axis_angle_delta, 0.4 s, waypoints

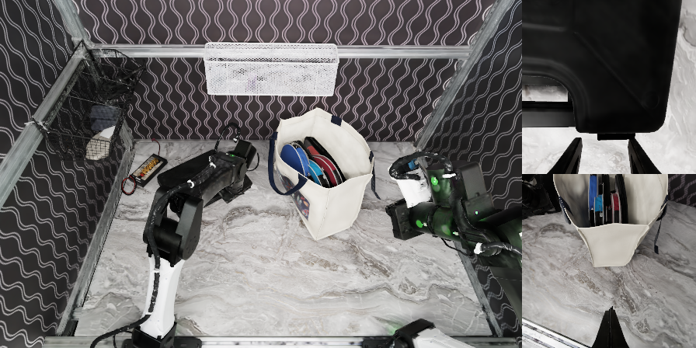R 225 -222 332, 61 22 -76, 34 -94 0, 0. L 463 149 56, 32 10 -94, 60 -79 12, 45. Camera -119 61 888, 62 -1 -78, 0 -100 1

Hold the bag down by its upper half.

right position: 0.0 0.0 0.0; gripper: 0.1
left position: -3.9 1.0 4.7; rotation: 0.14 -0.69 -0.71 1.3; gripper: 4.6
